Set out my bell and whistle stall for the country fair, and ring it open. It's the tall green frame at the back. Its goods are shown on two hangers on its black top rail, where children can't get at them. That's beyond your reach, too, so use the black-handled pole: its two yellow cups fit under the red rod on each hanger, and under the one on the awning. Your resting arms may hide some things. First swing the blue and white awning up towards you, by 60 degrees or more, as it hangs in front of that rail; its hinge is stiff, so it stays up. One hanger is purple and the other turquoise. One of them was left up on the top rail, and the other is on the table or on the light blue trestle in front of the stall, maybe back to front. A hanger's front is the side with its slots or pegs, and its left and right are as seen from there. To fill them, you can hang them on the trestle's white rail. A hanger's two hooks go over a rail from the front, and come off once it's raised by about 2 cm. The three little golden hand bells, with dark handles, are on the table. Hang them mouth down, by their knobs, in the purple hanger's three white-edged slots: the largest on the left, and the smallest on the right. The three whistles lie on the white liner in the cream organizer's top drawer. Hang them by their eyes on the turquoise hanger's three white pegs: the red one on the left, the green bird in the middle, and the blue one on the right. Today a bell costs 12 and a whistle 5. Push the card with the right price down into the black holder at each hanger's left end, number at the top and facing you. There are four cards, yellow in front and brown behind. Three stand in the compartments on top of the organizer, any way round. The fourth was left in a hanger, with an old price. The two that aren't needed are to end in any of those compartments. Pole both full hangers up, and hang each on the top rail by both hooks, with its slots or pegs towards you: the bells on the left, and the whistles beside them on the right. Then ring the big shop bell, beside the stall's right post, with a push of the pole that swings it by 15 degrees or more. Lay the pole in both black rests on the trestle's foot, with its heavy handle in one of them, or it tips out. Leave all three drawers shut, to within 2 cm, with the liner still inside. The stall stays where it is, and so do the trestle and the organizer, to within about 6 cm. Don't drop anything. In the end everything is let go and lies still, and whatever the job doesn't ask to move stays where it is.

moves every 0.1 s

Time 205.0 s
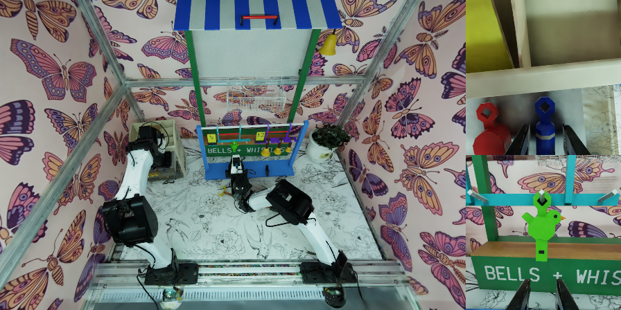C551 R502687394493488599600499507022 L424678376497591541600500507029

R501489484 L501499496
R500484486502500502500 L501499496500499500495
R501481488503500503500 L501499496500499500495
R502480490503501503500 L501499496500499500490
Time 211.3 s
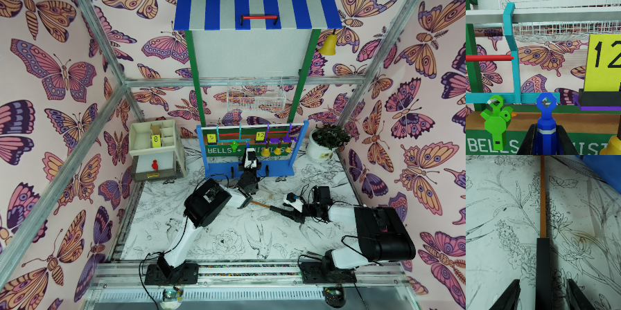C551 R558718339424558528534500594042 L517672395493478597600500507015

L501498501
L501497500
hold
hold
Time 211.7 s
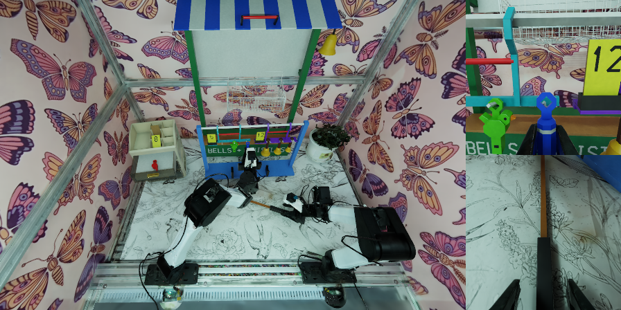C551 R558718339424558528534500594042 L518671395493477597600500507015

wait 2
L500505503
L499509506499501500500
L499509505
L498506507
L499503508
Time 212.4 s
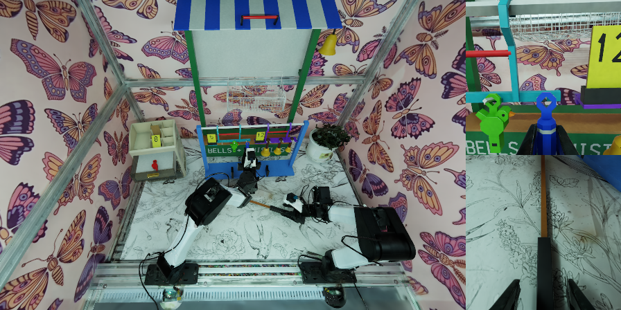C551 R558718339424558528534500594042 L517673396494477597600501507015

L499502509
L499504510
L499505510
L499506510
